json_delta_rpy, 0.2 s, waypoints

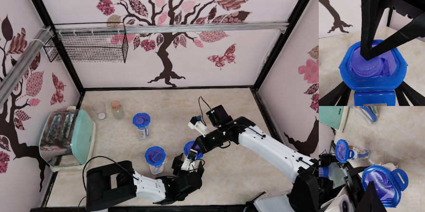R 231 -81 160, 2 62 -79, 51 -69 -52, 0. L 211 -74 96, 85 -39 -35, -43 -90 -3, 82. Camera -125 51 882, 64 1 -77, -1 -100 -2

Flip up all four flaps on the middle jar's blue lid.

{"right": {"position": {"x": -4.8, "y": -4.8, "z": -8.7}, "rotation": {"roll": -2.0, "pitch": 2.1, "yaw": -0.5}}, "left": {"position": {"x": -0.1, "y": -0.8, "z": 12.4}, "rotation": {"roll": -1.5, "pitch": -1.0, "yaw": -1.1}, "grip": 0.90}}
